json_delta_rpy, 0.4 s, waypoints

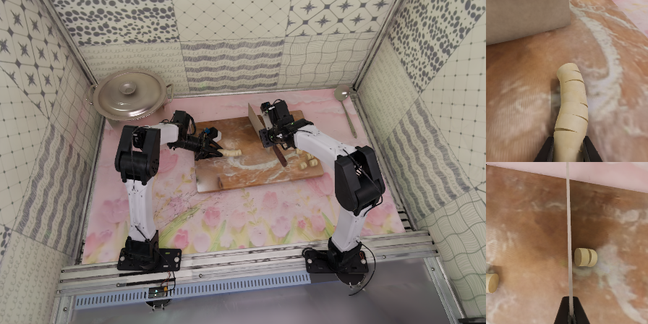R 426 -85 107, 53 22 -82, 39 -92 0, 3. L 398 97 35, 0 -88 -48, -100 0 0, 23. Camera -185 20 944, 51 -1 -86, 1 -100 2

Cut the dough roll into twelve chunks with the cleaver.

{"right": {"position": {"x": 6.0, "y": -1.1, "z": 28.4}, "rotation": {"roll": 0.9, "pitch": -4.1, "yaw": -1.7}, "grip": 0.00}, "left": {"position": {"x": -0.1, "y": 0.2, "z": 0.0}, "rotation": {"roll": -0.1, "pitch": 0.0, "yaw": 0.0}, "grip": 0.25}}
